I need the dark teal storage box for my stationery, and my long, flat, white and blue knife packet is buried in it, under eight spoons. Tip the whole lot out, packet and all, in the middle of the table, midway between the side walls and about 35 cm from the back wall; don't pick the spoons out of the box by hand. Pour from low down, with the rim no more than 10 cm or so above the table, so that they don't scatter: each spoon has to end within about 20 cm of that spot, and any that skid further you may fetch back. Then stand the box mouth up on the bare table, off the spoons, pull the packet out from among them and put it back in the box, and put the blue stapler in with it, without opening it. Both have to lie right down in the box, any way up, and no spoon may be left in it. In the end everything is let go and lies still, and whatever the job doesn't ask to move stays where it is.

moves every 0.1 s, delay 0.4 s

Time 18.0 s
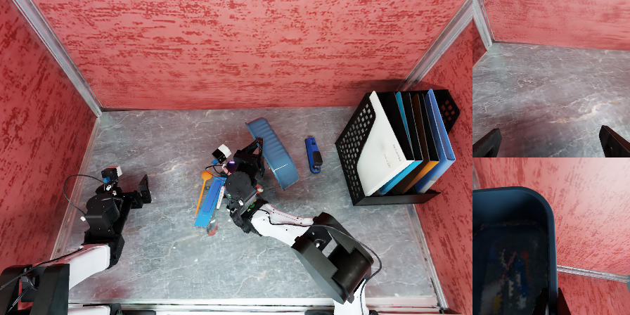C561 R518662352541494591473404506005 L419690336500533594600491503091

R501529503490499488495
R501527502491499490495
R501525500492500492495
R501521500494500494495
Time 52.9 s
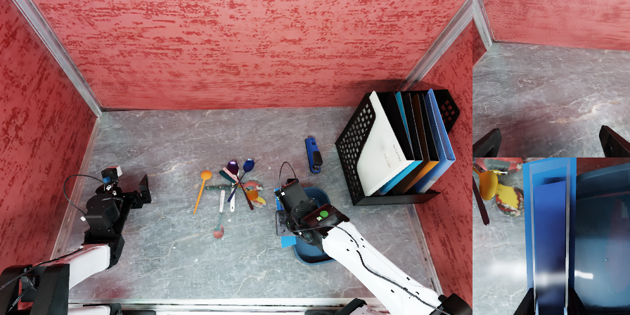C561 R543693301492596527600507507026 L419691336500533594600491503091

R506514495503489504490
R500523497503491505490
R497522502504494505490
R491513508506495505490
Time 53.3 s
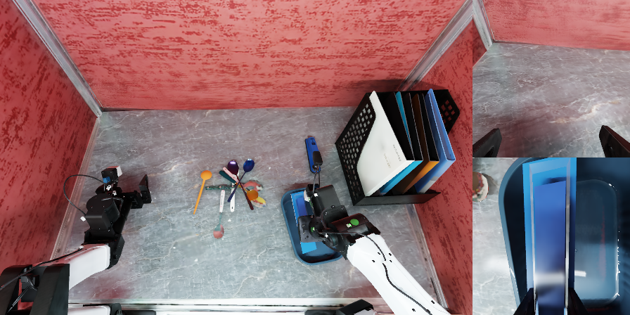C561 R553696298490596525599508511026 L419691336500533594600491503091

R490510511506496505490
R490509510506497505490
R491509508505497505490
R491507507505497505490
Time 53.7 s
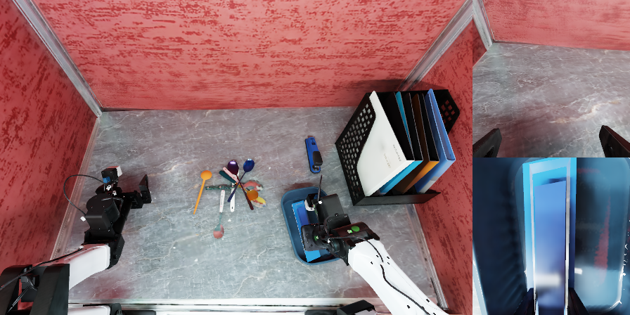C561 R555705294489597522599508515026 L419691336500533594600491503091

R491505507505497505490
R491503507504497505490
R492503506504497504490
R492502506503497504490
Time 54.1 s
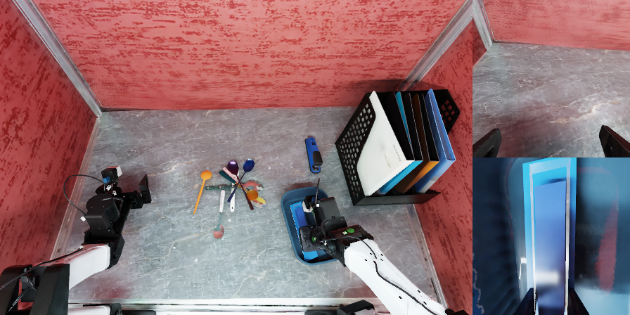C561 R555710295488596524598508516026 L419691336500533594600491503091

R492502505503498504490
R492502505503498504490
R493500504503498504490
R493498503503498504490
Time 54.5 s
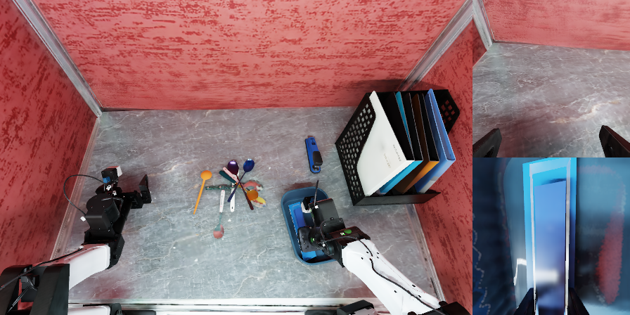C561 R555713295488596524598509516026 L419691336500533594600491503091

R493497502502498504490
R493497502502498504490
R493497501502498503490
R493497501502498503490
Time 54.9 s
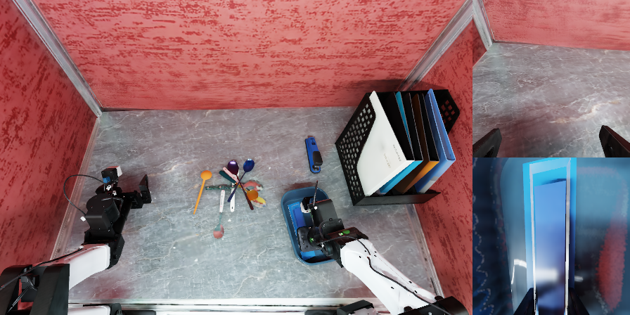C561 R554714296487596525598509517026 L419691336500533594600491503091

R494497501501498503490
R496497501501499503490
R497497501
R498497501
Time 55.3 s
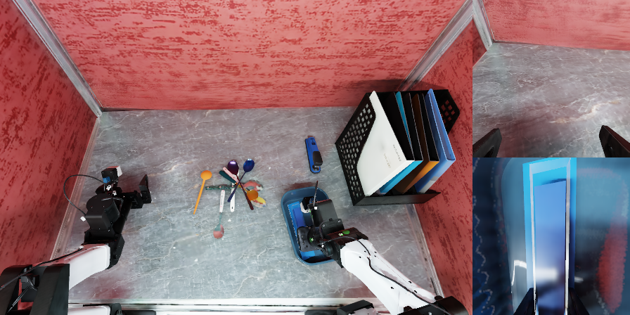C561 R554714296487596526598509517026 L419691336500533594600491503091

R499497501
R500498501
hold
hold
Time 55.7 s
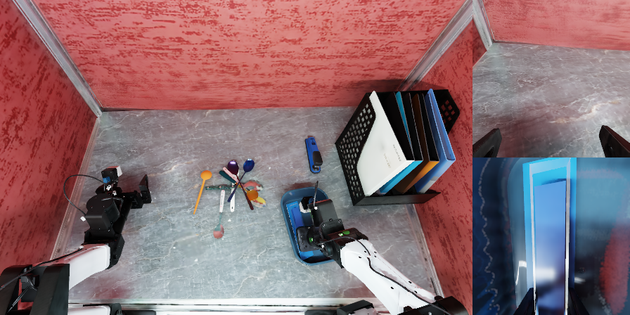C561 R553714296484595526598512518026 L419691336500533594600491503091

hold
R501500500500500499514
R501500500500500499511
R501500500500500499510
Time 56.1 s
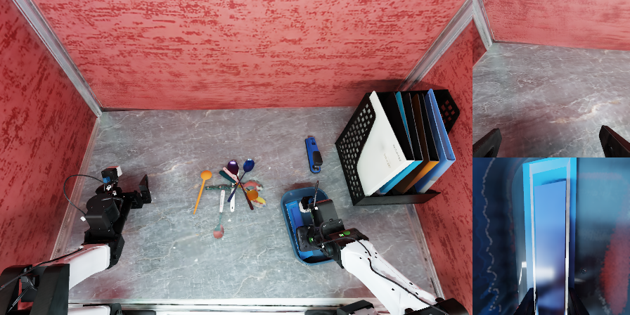C561 R553713296483595527598512518027 L419691336500533594600491503091

hold
hold
hold
R501495500
R501491500
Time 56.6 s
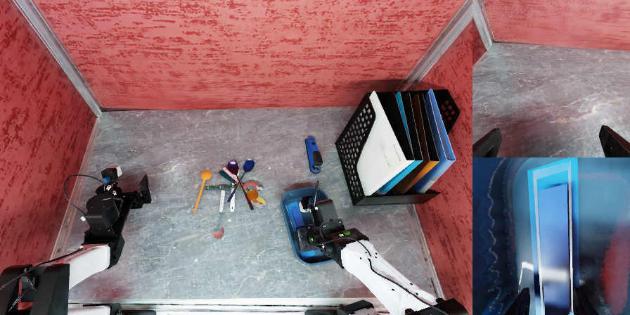C561 R553713296483595527598512518037 L419691336500533594600491503091

R500476500
R500462502
R501452508500502498500
R504451509498503496500
R508467510495505494513
R510482508494507492513
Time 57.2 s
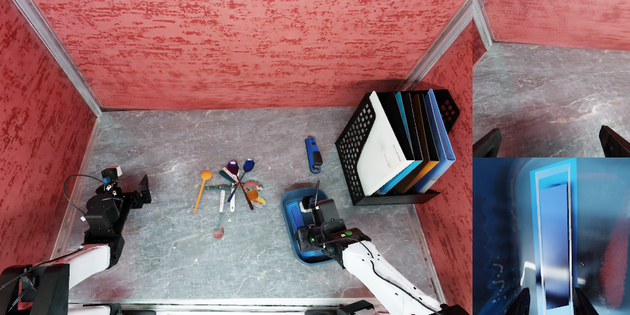C561 R552705298483594529598512519037 L419691336500533594600491503091

R511495506493507492508
R510499506493507492500
R508497507495507494500
R506496508497506495500
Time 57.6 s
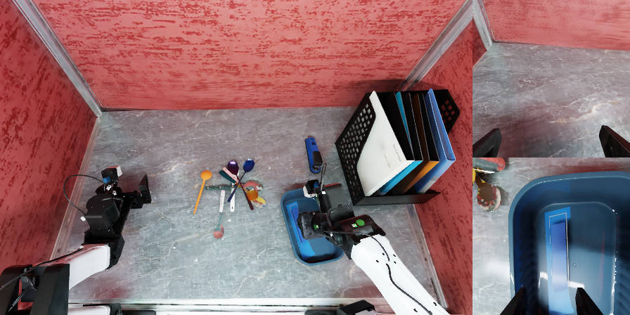C561 R552692303487594531598508517050 L419691336500533594600491503091

R506497507498506496500
R506498507498505496500
R505498508498505496500
R505498509498505496500
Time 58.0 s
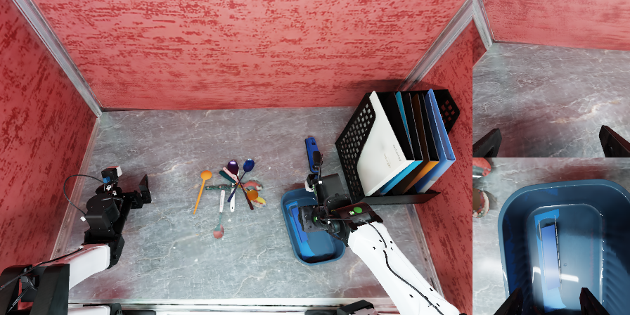C561 R554691306493596528599504512050 L419691336500533594600491503091

R504499507498505497500
R504500504498504498500
R503501502498503498500
R503501502498503498500
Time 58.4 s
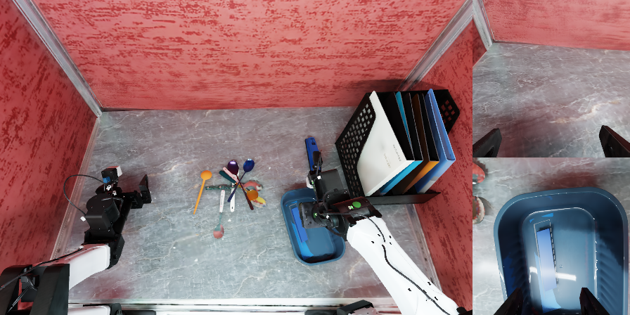C561 R555690307496596527599501510050 L419691336500533594600491503091

R502501503498503499500
R502501503499503499500
R502501502
R502500500
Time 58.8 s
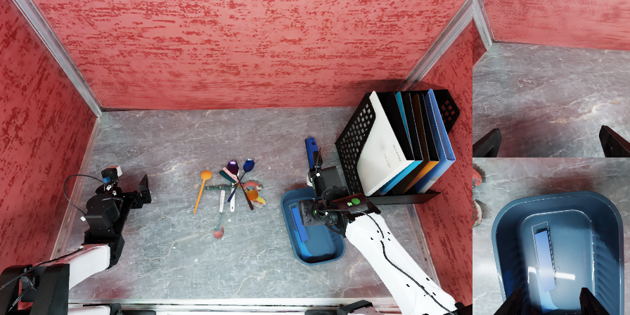C561 R555690308497596527600500509050 L419691336500533594600491503091

hold
hold
hold
hold
